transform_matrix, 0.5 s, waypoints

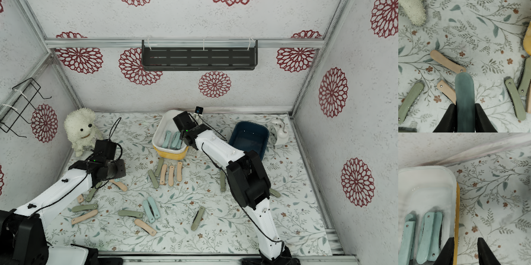R 508 -42 131, 71 -7 -70, -22 -97 -13, 31. L 332 269 114, 53 7 -84, 19 -98 4, 22. Camera -130 -62 893, 64 0 -77, 0 -100 0
right matrix: 0.667 -0.219 0.712 0.508 -0.246 -0.967 -0.067 -0.042 0.703 -0.131 -0.699 0.131; gripper: 0.031
left matrix: 0.826 0.189 0.531 0.332 0.179 -0.981 0.072 0.269 0.535 0.036 -0.844 0.114; gripper: 0.022

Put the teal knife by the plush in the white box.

right matrix: 0.791 -0.018 0.611 0.386 -0.037 -0.999 0.018 -0.194 0.610 -0.037 -0.791 0.139; gripper: 0.032
left matrix: 0.889 -0.173 0.424 0.434 -0.085 -0.972 -0.218 0.127 0.450 0.157 -0.879 0.156; gripper: 0.000
